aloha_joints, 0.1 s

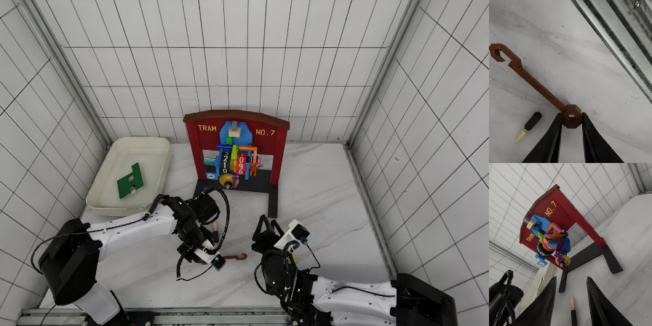R joints 68 58 14 40 65 50, 233 -136 193, 100 5 -4, 1 -70 -71, 41. L joints -46 95 65 -57 16 85, 174 60 66, -17 -22 -96, -75 66 -2, 27. Camera -120 -62 880, 64 0 -76, 0 -100 0
[-0.803, 1.664, 1.134, -0.993, 0.276, 1.483, 0.30, 1.189, 1.021, 0.241, 0.690, 1.138, 0.878, 0.44]

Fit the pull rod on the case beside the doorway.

[-0.678, 1.573, 1.173, -1.077, 0.426, 1.607, 0.00, 1.189, 1.021, 0.241, 0.690, 1.138, 0.878, 0.45]
